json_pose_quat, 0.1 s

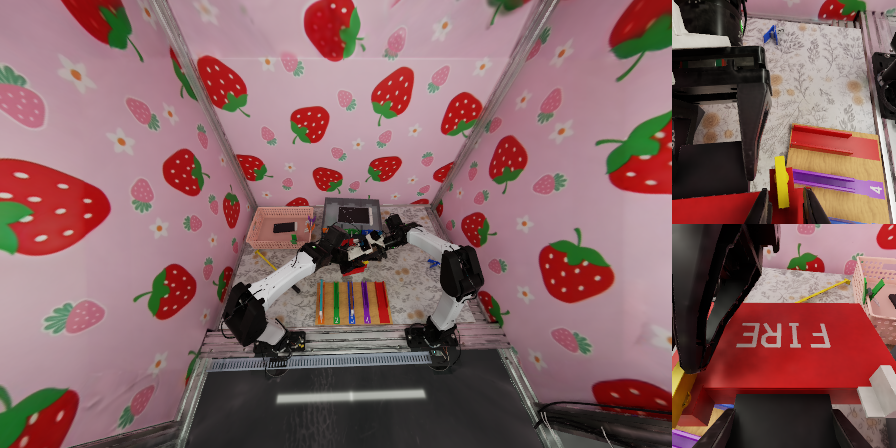R 301 -46 177, -20 92 -34, 98 20 -1, 60. L 236 -22 214, 9 -77 -63, -99 -13 2, 22. Camera -119 87 893, 63 -2 -77, -3 -100 0
{"right": {"position": [0.301, -0.046, 0.177], "rotation": [0.448, -0.519, -0.634, -0.358], "gripper": 0.060}, "left": {"position": [0.236, -0.022, 0.214], "rotation": [0.291, 0.680, -0.592, 0.319], "gripper": 0.022}}

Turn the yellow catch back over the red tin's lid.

{"right": {"position": [0.300, -0.046, 0.175], "rotation": [0.446, -0.519, -0.635, -0.358], "gripper": 0.019}, "left": {"position": [0.237, -0.012, 0.223], "rotation": [0.287, 0.680, -0.591, 0.326]}}
